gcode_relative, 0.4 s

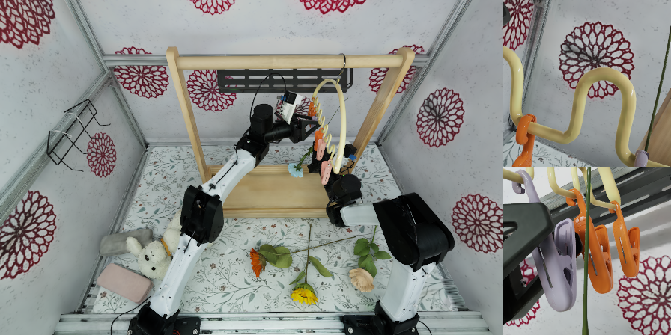R 490 -165 259, 90 27 35, 39 -85 -35, 1. L 528 -146 323, 26 -96 7, -92 -23 31, 45. Camera -59 59 798, 64 -1 -77, -1 -100 0

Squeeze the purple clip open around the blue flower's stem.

T1 G91 G1 X0.0 Y0.0 Z0.0 A0.0 B0.0 C0.0 S0.0
T2 G91 G1 X-2.0 Y-0.7 Z2.6 A0.1 B-3.8 C-0.5 S38.5
